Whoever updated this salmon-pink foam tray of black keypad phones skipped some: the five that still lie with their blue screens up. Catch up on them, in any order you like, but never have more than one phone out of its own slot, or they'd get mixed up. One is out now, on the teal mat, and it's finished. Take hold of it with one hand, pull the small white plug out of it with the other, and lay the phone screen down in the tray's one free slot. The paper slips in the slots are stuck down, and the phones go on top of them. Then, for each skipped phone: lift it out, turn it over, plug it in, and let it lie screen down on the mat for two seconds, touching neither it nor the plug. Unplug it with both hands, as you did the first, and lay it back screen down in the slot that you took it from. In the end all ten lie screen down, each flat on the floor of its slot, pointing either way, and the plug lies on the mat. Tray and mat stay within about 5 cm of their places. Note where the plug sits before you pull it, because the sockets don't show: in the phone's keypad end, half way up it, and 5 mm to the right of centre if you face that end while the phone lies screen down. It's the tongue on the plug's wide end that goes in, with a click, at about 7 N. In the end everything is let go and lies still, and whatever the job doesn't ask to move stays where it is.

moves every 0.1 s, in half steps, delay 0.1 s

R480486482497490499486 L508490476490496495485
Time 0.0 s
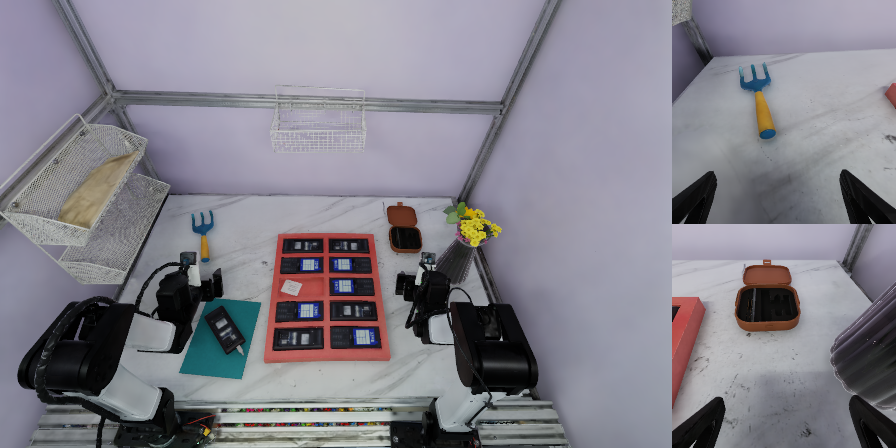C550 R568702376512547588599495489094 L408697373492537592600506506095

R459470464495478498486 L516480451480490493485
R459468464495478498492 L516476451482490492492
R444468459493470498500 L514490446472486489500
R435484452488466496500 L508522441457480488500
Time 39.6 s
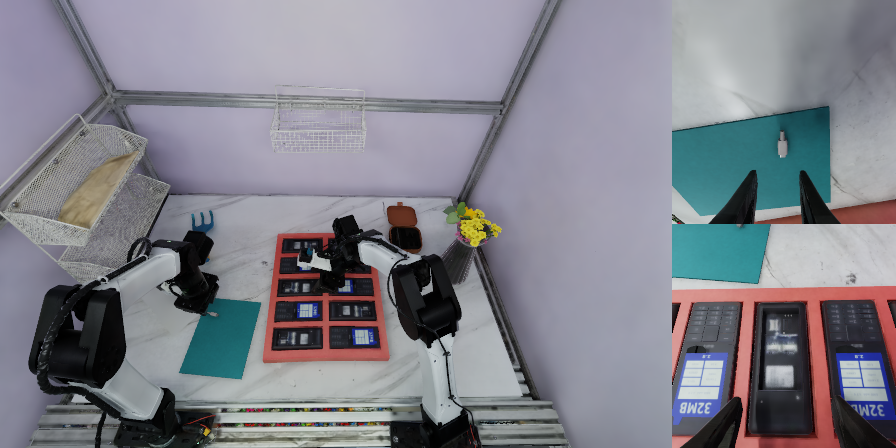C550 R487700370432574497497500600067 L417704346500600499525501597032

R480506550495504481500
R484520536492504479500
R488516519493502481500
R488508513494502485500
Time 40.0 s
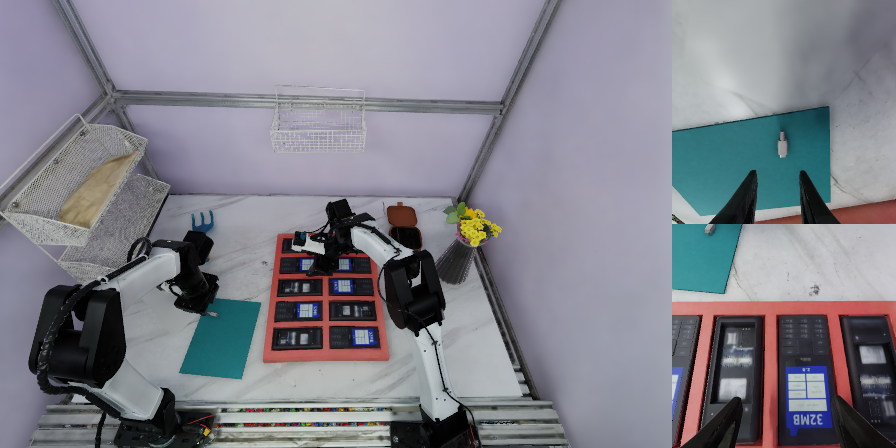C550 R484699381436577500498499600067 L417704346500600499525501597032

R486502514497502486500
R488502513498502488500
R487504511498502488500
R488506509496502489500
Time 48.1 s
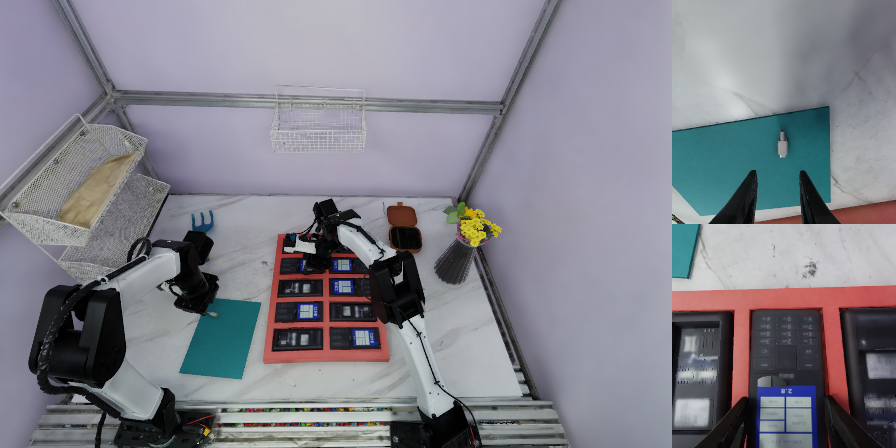C550 R481707385446584497498502600055 L417704346500600499525501597032

R485430506501506515490
R478424504501512521490
R474418499500522528490
R470406490496528536490
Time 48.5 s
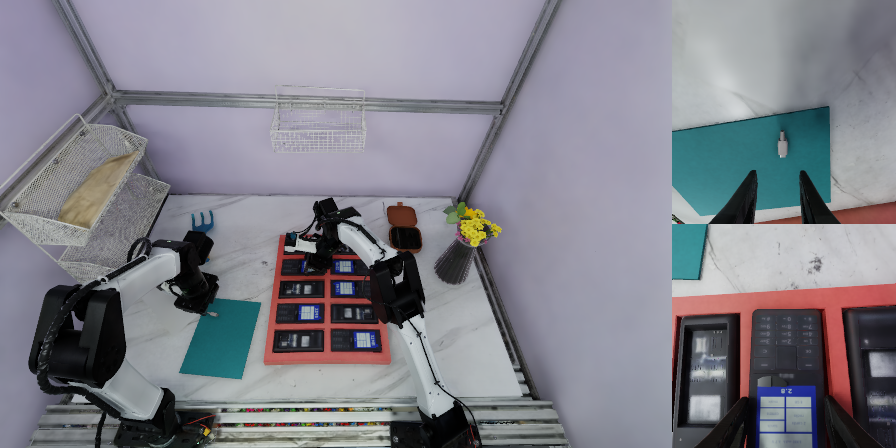C550 R482706383447585495502507600055 L417704346500600499525501597032

R466396483492534541490
R458386486491540548490
R448374487487542556490
R441362490487542563490
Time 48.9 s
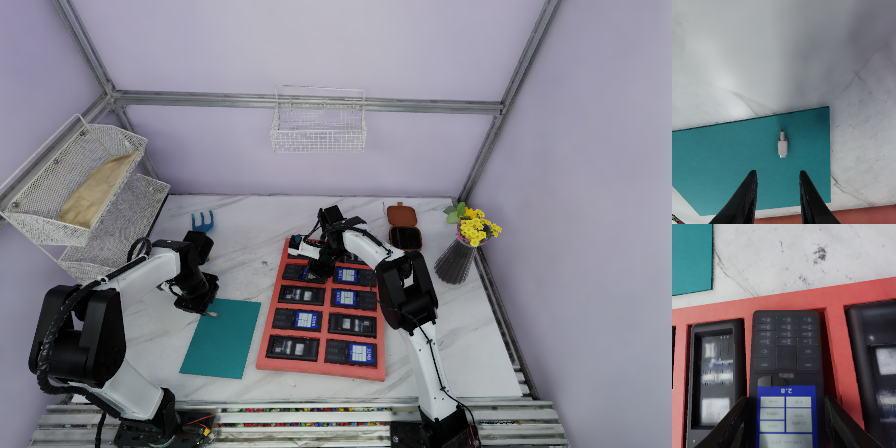C550 R484706376443582497518516597055 L417704346500600499525501597032

R438364504495530560490 L500500500500500500540
R438364511501516553490 L500500500500500500540
R439370514504506550490 L500500500500500500540
R440364495495510555490 L512486498513504495521
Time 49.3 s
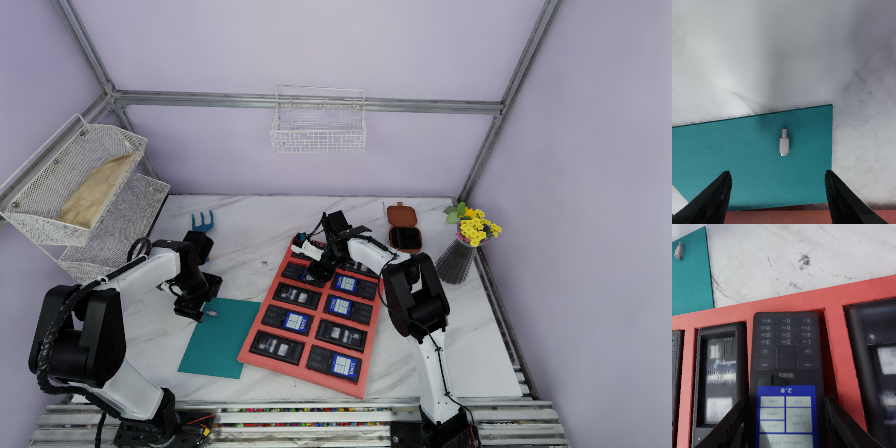C550 R483704375438578503533523592055 L417704346500600499525501597076

R444368493498506552490 L512486498513504495511
R450368493501512553490 L520470497522506490500
R447368496500516556490 L534450504535510480500
R448368487495520560490 L546438502544516475500
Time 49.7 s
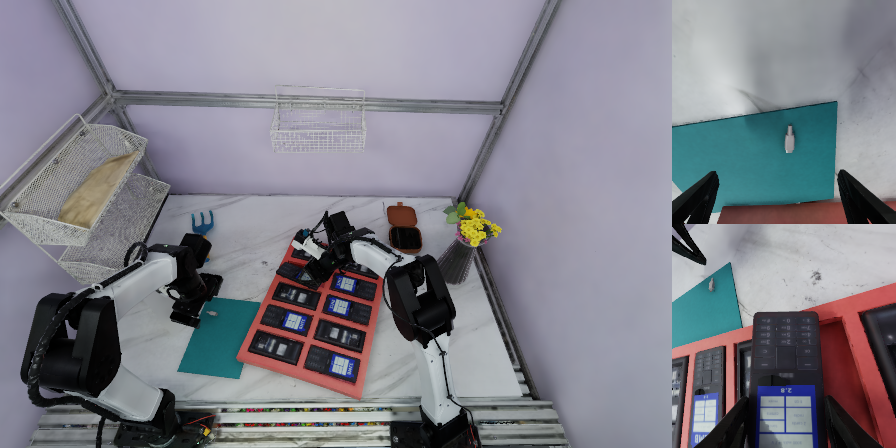C550 R481699370429571499538538584055 L417702344501600503526497597091

R447360490494520562490 L554432501551520470500
R445352491494518564490 L558430506553522469500
R451362506503510554490 L547452510538516477500
R452360503503508554490 L547450510538518477500
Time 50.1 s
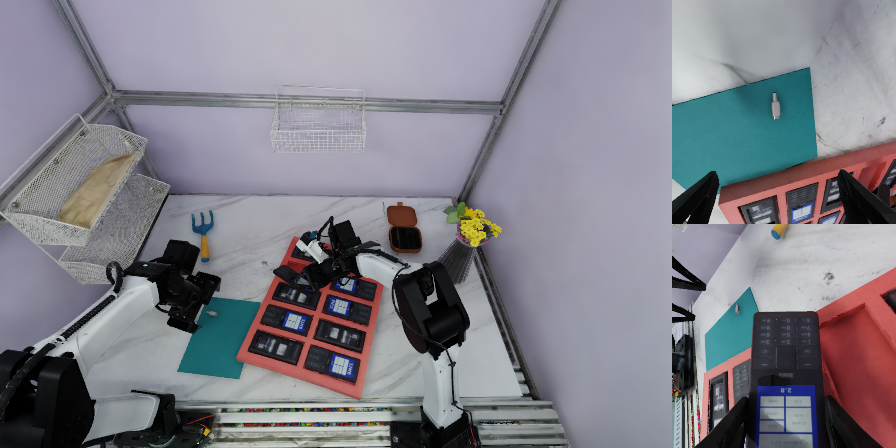C550 R479694364420560501543557570055 L422694342512596524530474592091

R454362496498506556490 L551446511542520476500
R456360480492506559490 L557434504549522471500
R457354476489504562490 L560422505554522469500
R460358490503500552490 L547438512542518476500
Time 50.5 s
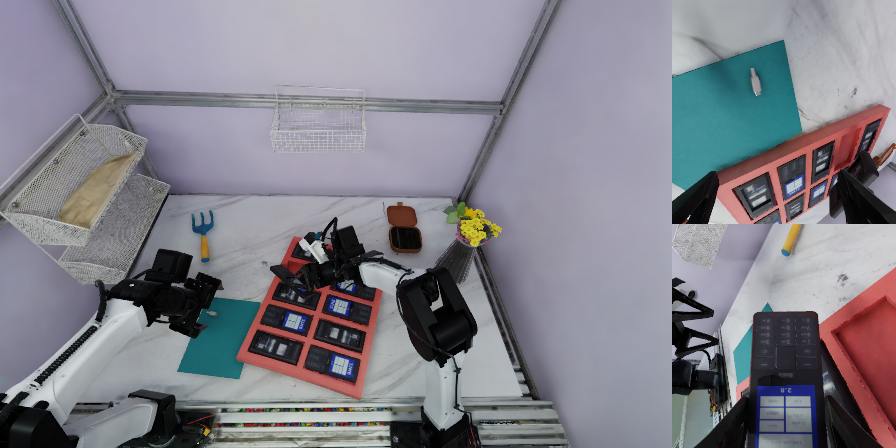C550 R476690360413549501541573555055 L427687340524589538532455584091

R462356489501498553490 L549440511542518476500
R464354484497498555490 L553438510544520475500
R465354470491496557490 L559426503553522471500
R465348464488494558490 L560412505558522467500
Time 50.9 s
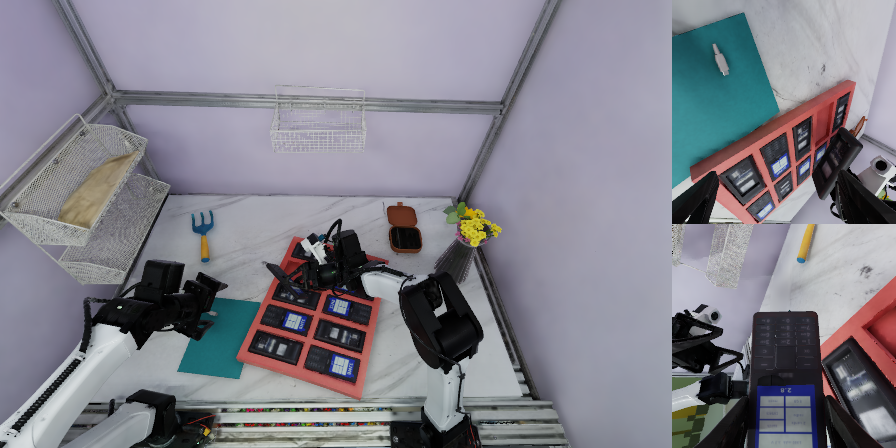C550 R473685357407537501534586539055 L433682339535579551532439573091

R470356477501492549490 L547426510546518474500
R473352474501490549490 L547426512546518474500
R475350469498488550490 L552420508549518471500
R477352455491486550490 L558414502554522469500
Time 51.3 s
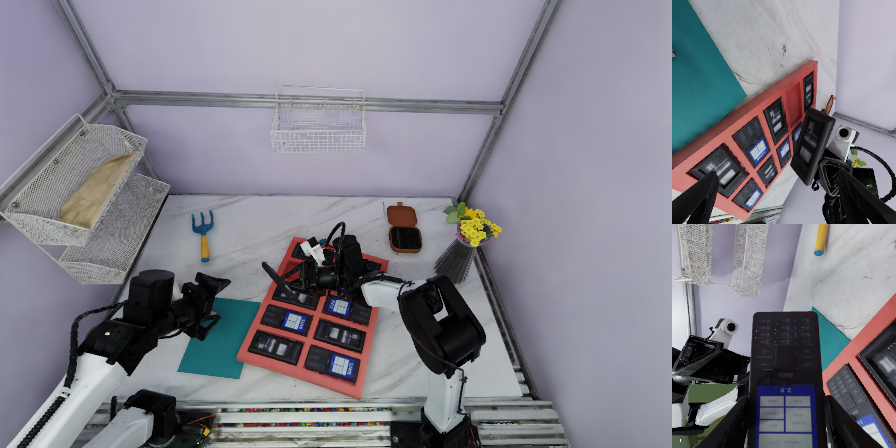C550 R470680353403524499523595521055 L438674339546563562529423557091

R476350449487482550490 L559400499559522465500
R483360461501484542490 L547408506550518473500
R485356461501482542490 L546408504550518473500
R487358454497482542490 L549406501551518470500
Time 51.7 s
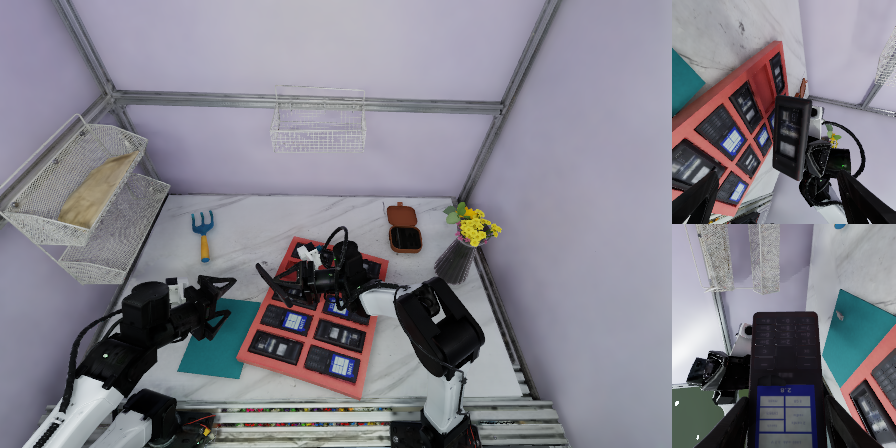C550 R467674348401512494512599501055 L444667338557545569523411538091

R488360445494480541490 L556410500553518469500
R488366440493478539490 L555406505553518469500
R496378455505482535490 L553410521546512474500
R503392467516486530490 L545424530537508480500
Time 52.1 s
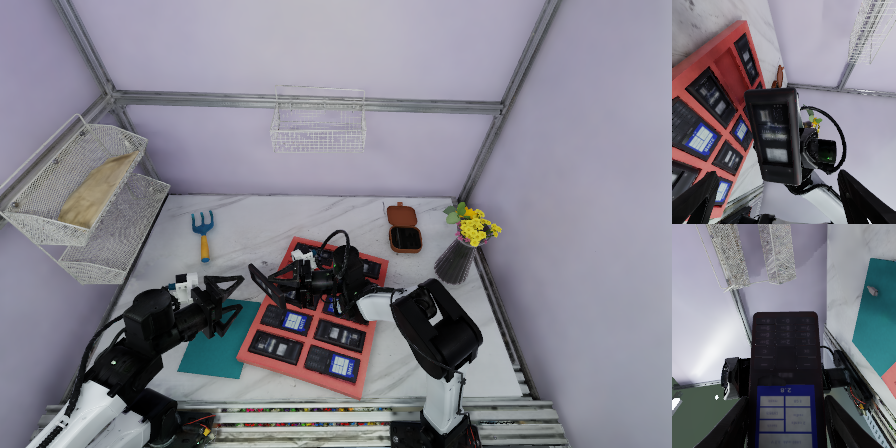C550 R465667343401501489503598483055 L451662337566528570517404523091

R506406476524490525490 L536438527530504484500
R507416478528492524490 L528444524527502488500
R506420481532492522490 L524444519525500488500
R506420481532492522490 L522448518522502490500
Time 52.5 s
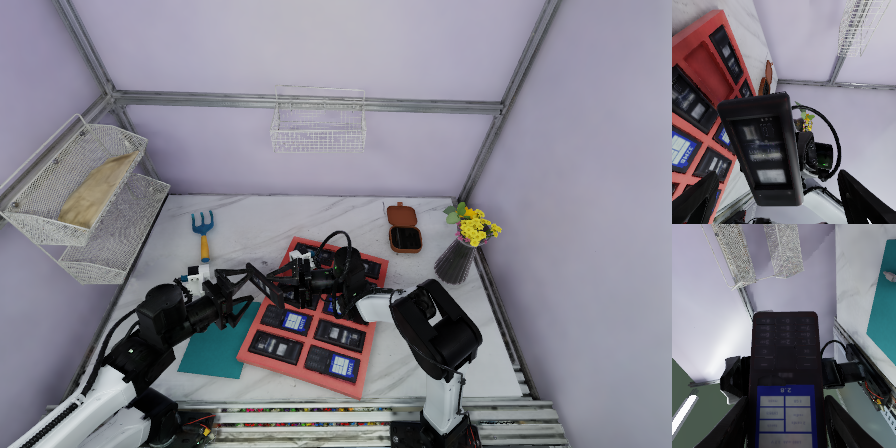C550 R464664342401498488500598478055 L456660341569523569515403517091

R506424483531494520490 L519450516521500488500
R505432485529496519490 L515448511519500488500
R503450492523498515490 L517444511521502488500
R499470498517500511490 L518446513519502488500
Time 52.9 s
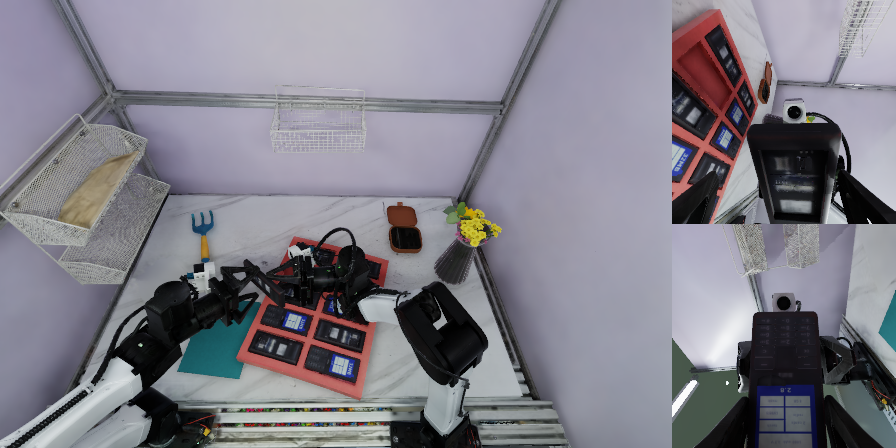C550 R465657340401493484495599486055 L458661344568523569515403517091

R498484501511500507490 L518448514519502488500
R497490503506500504490 L517448511519502488500
R497494503 L514452508516502492500
R499496503 L510452503516502492500
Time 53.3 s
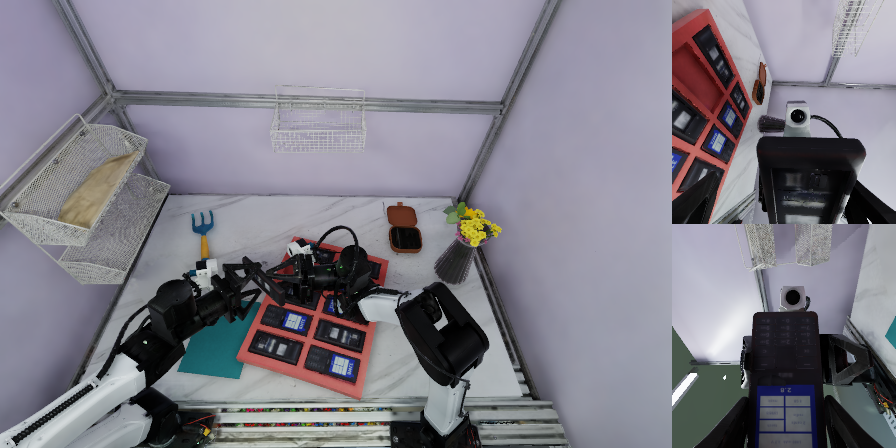C550 R465654339402491484492599490055 L460660345569519570513402514091

R498500501 L509458501512502493500
R498504501 L508462499512502493500
R498504501 L508464499511502494460
R498506501 L506466500511502494460
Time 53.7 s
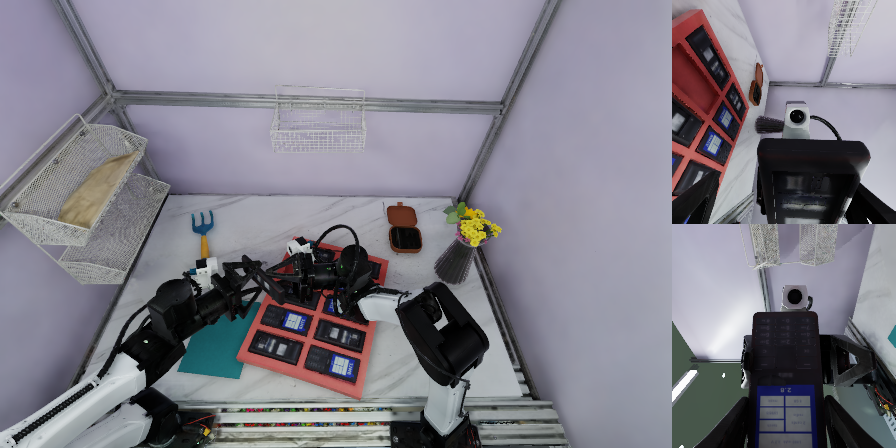C550 R465653339402490483491599492055 L460657346569516571512401511082

R499506503 L504484500506502498467
R500506504 L503504497500502500485
R500506504 L503502497500502500486
R500506504 L501500497500502500486
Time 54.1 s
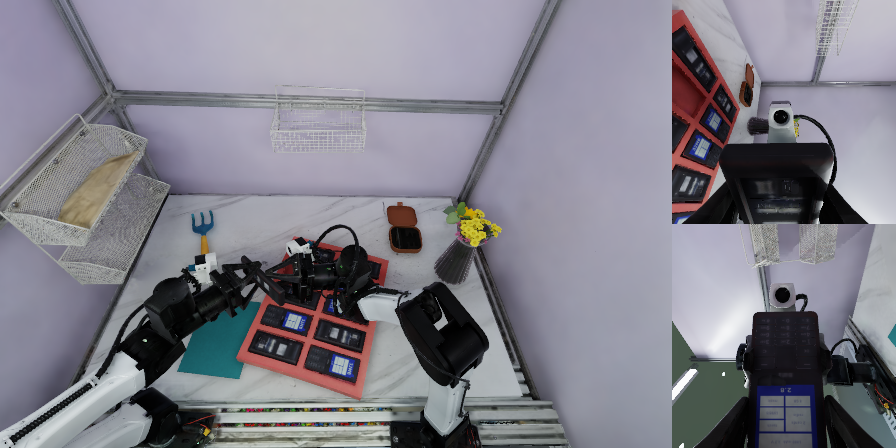C550 R465653339402490482491599492055 L461654346569513571510401508055

R500506504 L501502497
R500506504 L502504499
R500506504
R499506503
R499504503
R499504503
R499504503
R499504503
R499504503
R499504503
R499504503
R499504503
R499504503
R499504503
R499504503499502498527
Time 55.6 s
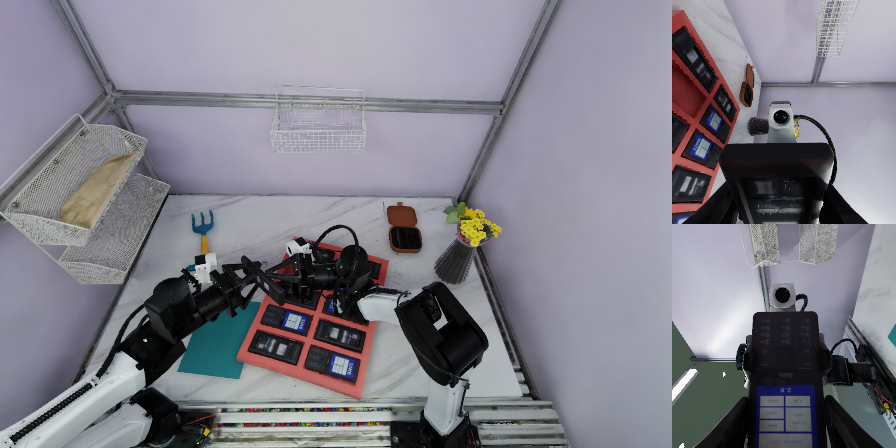C550 R465653339402490482491599492055 L461654346569513571510401508055

R499502503499502498527
R500502500499500498519
R502502495 L499494498
R503500492 L497488499
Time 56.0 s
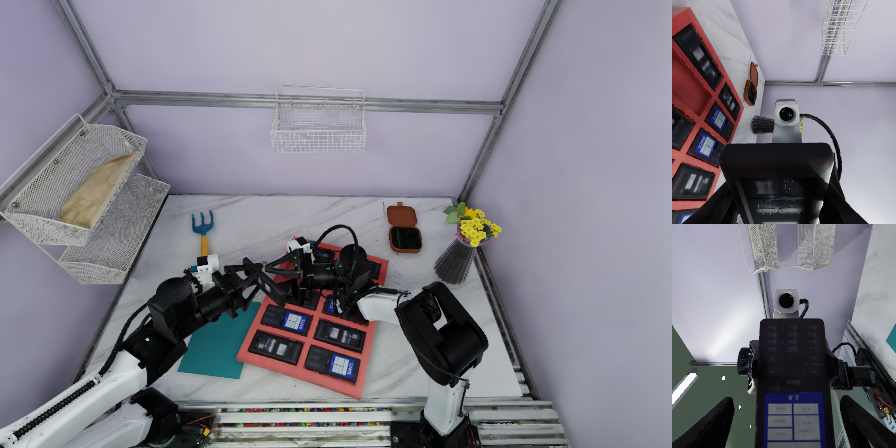C550 R465654340402490485492599491080 L461656346569515570511401510055

R503498492 L497490499
R502498493 L498490501
R502498493 L498492501
R513500506 L492494495
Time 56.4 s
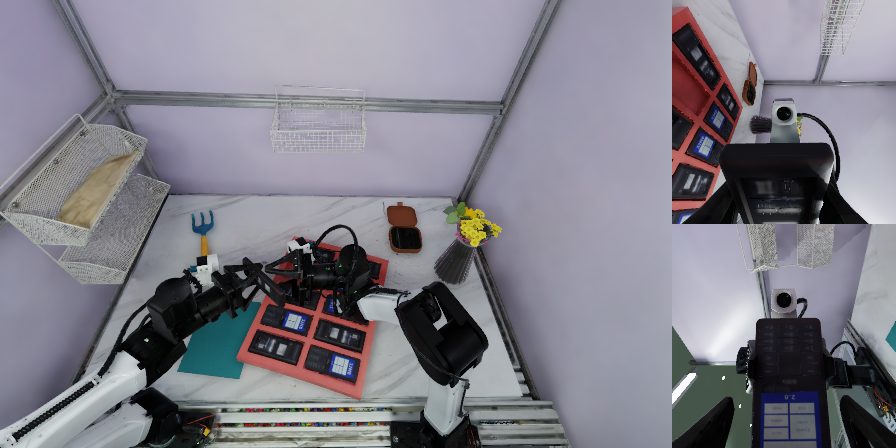C550 R465654340402491484492599491080 L461656346570514570511401509055

R522502518 L485492489
R527508531499504498500 L476498481496498501490
R531512542499510496500 L471512479489496506490
R522522547498520490500 L463536480475492514490
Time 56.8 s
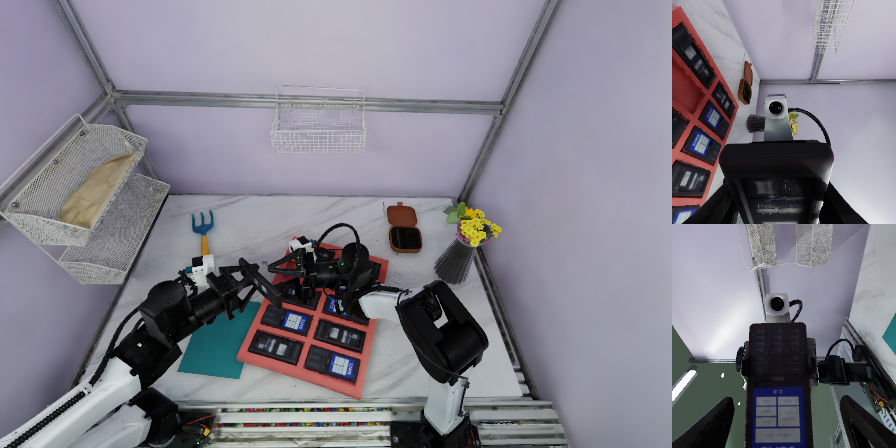C550 R467655341402491483493599492080 L459653343570512571509401507055

R512532549498526484500 L459550481467490519490
R504540550497536475500 L455558483458488524490
R501536553500542472500 L453554483454486526490
R501528553503546469500 L451556482452484527490
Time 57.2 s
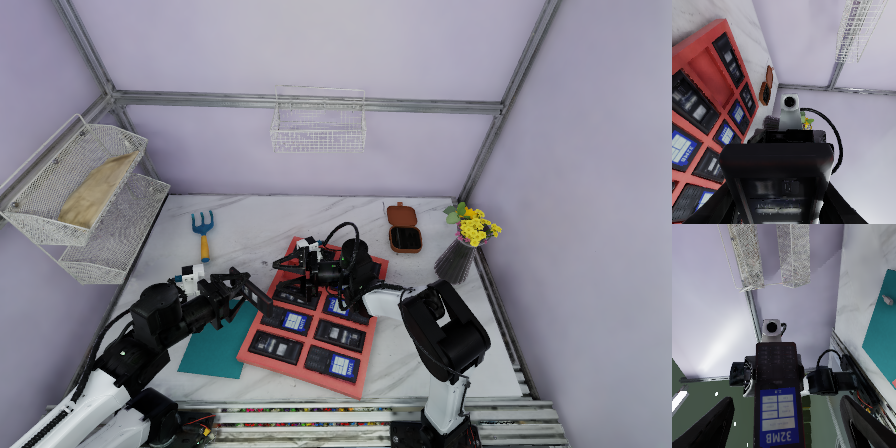C550 R468661348400500494501599489080 L453659340565527571517404522055

R501528553506546466500 L447562479450482527490
R498532550507546461500 L443566479449480530490
R499536548505544457500 L440566478449480530490
R502536546506542455500 L440564478450480532490
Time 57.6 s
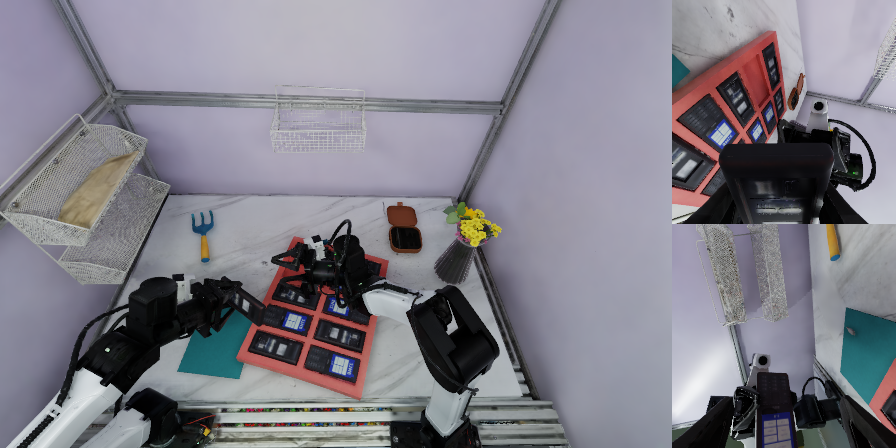C550 R467667355402517514515598488080 L447665337556549567525413543055

R505534547508540454500 L440568478448480532490
R508530544510538453500 L440566476448480532490
R510530543511538451500 L437562475450480532490
R512534543511536449500 L436558473450480532490
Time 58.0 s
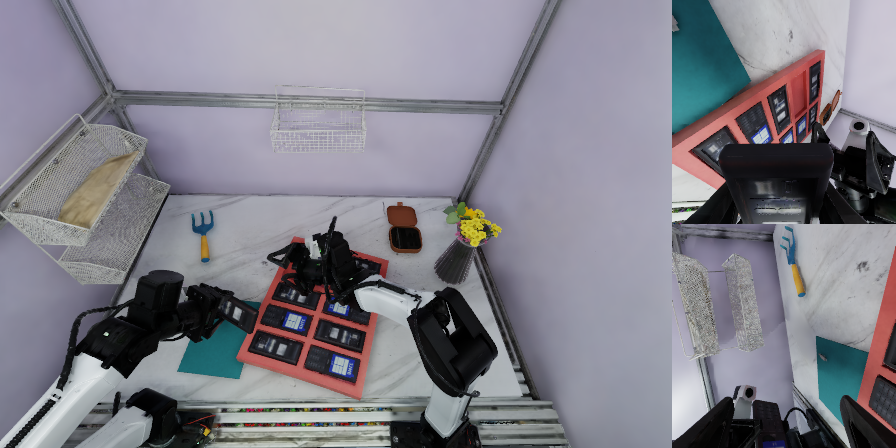C550 R465672361412536531534593487080 L440674334543571556531430564055

R514542542510534447500 L437556470450480532490
R514552544507534446500 L437554470450480532490
R518564542507532444500 L437554468450480532490
R519566540506532442500 L434552467450480532490
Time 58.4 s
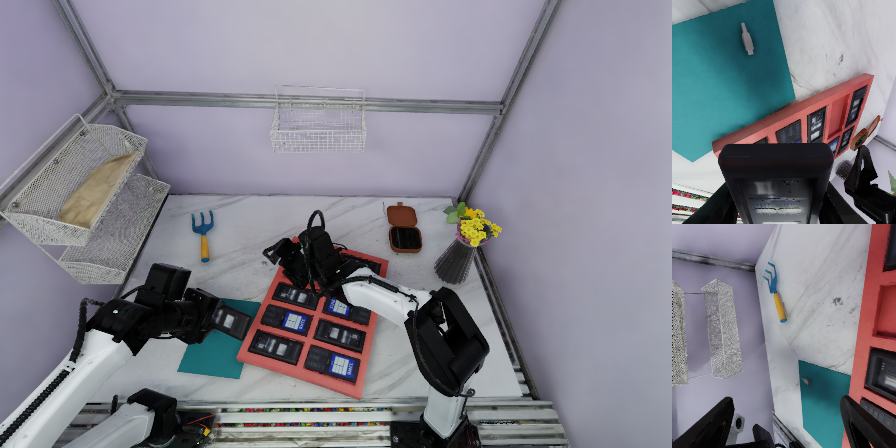C550 R464674366427551545552585487080 L433682332529587540533452581055

R520560537508530441500 L436552466450482532490
R520554537508528441500 L435548465452482531490
R522552536510526441500 L437546464452482531490
R526552535509524439500 L440542465454484530490
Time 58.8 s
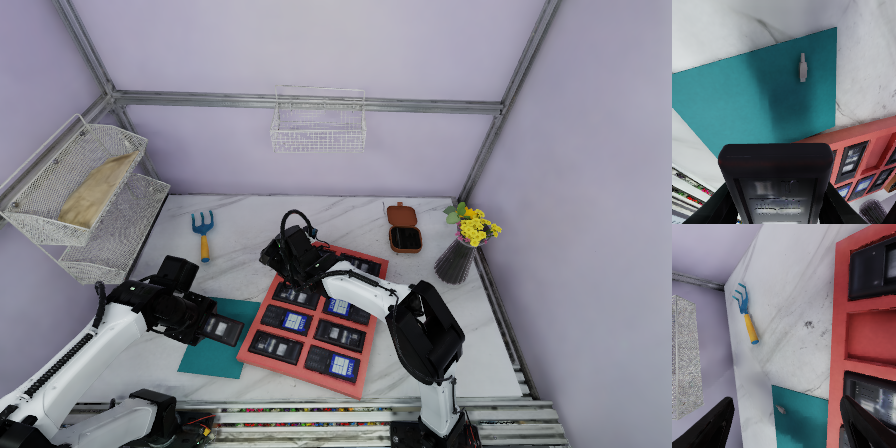C550 R463681372447565555569570484080 L426691329514597520531476592055

R528552534508524437500 L442536466456484530490
R529552532510522436467 L455522472468488523490
R530550529510522436467 L467508476478490517490
R534550528509520434482 L475498479488492513490
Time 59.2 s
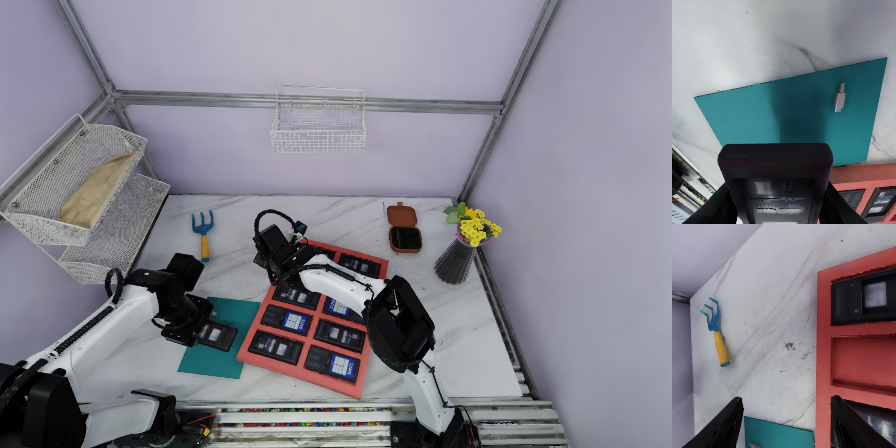C550 R461686377470572562584551481057 L420697327504600504528495596055

R534546528509518434500 L480496480489494511490
R536544527511518434500 L480496482488494509490
R537544525511516434500 L482496481488494509490
R537534514508514448500 L485498484490494508490
